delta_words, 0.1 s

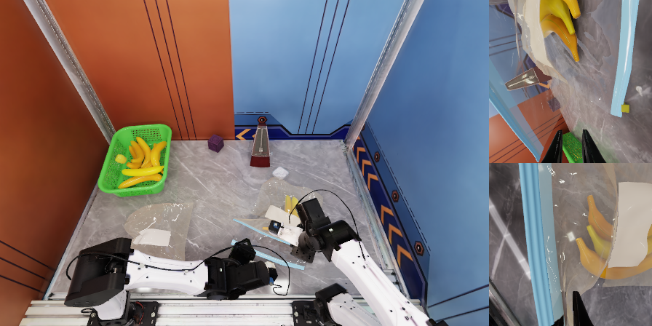R 159 764 310, -19 94 29, 40 -20 90, 7. L 0 770 312, 22 52 82, -37 83 -42, 20. Camera 880, 0 76 65, 100 0 0

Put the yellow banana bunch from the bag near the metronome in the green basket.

R right 0 close 7 L right 23 down 19 away 17 tipaway 2 tipright 6 close 1
